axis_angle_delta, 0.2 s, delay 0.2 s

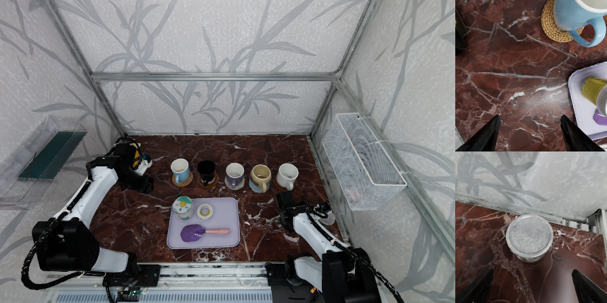R 182 -414 75, 21 -78 -59, -97 -26 0, 93. L 298 295 151, 23 -6 -97, -26 -97 0, 71. Camera -117 -56 883, 64 0 -77, 0 -100 0

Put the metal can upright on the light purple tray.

right position: 3.3 -2.8 -2.2; rotation: 0.32 -0.93 0.18 5.7; gripper: 9.3
left position: 0.0 0.0 0.0; rotation: -0.10 -0.99 0.11 0.1; gripper: 7.0
